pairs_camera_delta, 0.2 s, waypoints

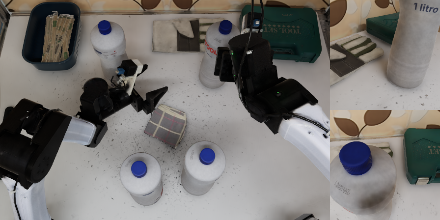R 174 -134 716, 5 -55 83, 100 6 -2, 69. L -33 -87 851, 80 -49 35, 60 68 -43, 90. Camera 854, -1 -40 -92

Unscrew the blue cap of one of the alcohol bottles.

R: position x=-9 y=-12 z=-9 rotation rx=-2.3 ry=+1.8 rz=+2.4 grip=-1 | L: position x=+40 y=-19 z=-4 rotation rx=+4.9 ry=+5.2 rz=+7.3
